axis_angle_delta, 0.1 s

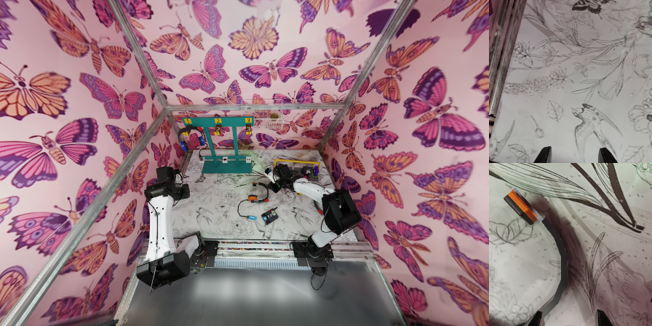R 354 -113 70, 39 38 -84, 70 -71 0, 35. L 217 378 216, 40 11 -91, 26 -96 0, 33. Camera -107 35 872, 63 3 -78, 2 -100 -2

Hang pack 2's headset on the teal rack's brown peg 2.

right position: 1.0 1.6 -2.4; rotation: 0.22 -0.96 -0.19 0.1; gripper: 3.5
left rotation: 0.43 -0.77 -0.48 0.1; gripper: 3.4
